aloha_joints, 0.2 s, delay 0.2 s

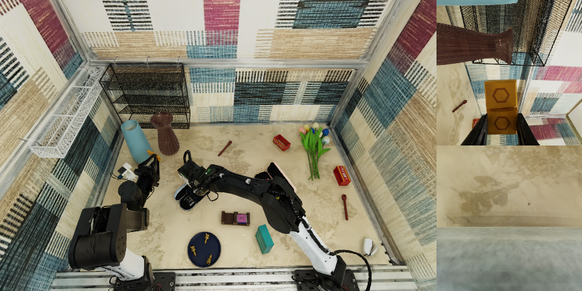R joints 56 137 114 -44 4 8, 324 148 28, 26 28 -93, 73 -69 0, 31. L joints 7 88 18 76 20 -93, 388 295 187, 97 -22 7, -6 4 100, 31. Camera -108 54 875, 63 0 -77, -1 -100 -1
[0.128, 1.544, 0.312, 1.325, 0.353, -1.626, 0.34, 0.975, 2.397, 1.998, -0.776, 0.069, 0.138, 0.34]

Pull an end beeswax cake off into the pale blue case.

[0.128, 1.544, 0.312, 1.325, 0.353, -1.626, 0.00, 0.979, 2.407, 2.009, -0.788, 0.074, 0.135, 0.00]
